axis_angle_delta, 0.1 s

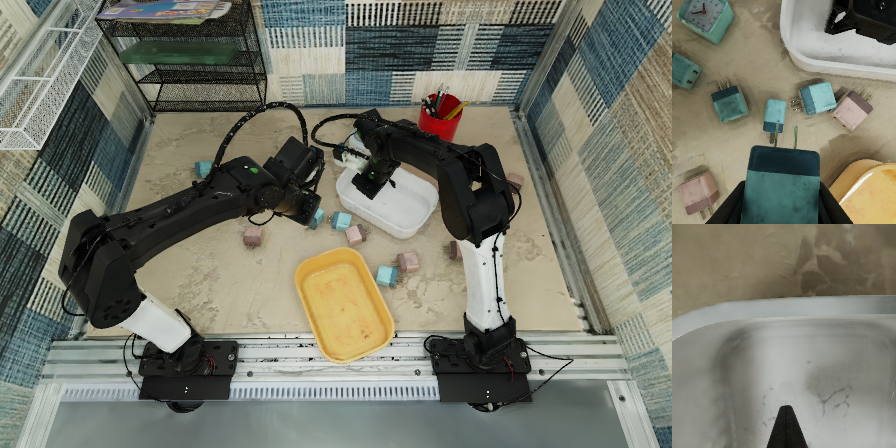R 407 -81 43, 15 22 -96, 81 -59 -1, 0. L 284 60 158, 43 -21 -88, -49 -87 -3, 42. Camera -184 -19 860, 52 1 -86, -1 -100 -2

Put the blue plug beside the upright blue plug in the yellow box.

right position: 0.4 0.4 -0.6; rotation: 0.49 -0.68 -0.54 0.9
left position: -7.0 -5.8 -0.6; rotation: -0.12 -0.06 -0.99 26.9; gripper: 0.0
